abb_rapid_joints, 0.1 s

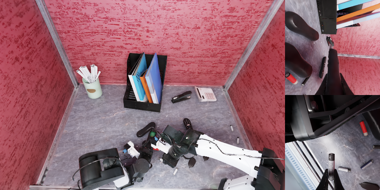R joints 54 84 61 -54 -14 1, 143 -45 114, -6 30 -95, 81 -54 -22, 9. L joints -69 103 18 73 -48 -99, 238 28 109, 92 -36 -13, 12 -4 99, 20. Camera -111 81 910, 65 -1 -76, -1 -100 1
T_ROB_R: MoveAbsJ [54.1,84.4,60.8,-54.0,-13.9,0.7], vmax, fine, tool0;
T_ROB_R: g_MoveTo 9.1;
T_ROB_L: MoveAbsJ [-69.4,103.2,18.0,73.4,-47.6,-99.3], vmax, fine, tool0;
T_ROB_L: g_MoveTo 20.2;

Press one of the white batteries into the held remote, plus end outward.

T_ROB_R: MoveAbsJ [52.5,88.3,71.0,-65.2,-12.1,19.9], vmax, fine, tool0;
T_ROB_R: g_MoveTo 0.0;
T_ROB_L: MoveAbsJ [-74.4,102.8,17.8,73.4,-47.5,-99.2], vmax, fine, tool0;
T_ROB_L: g_MoveTo 0.0;
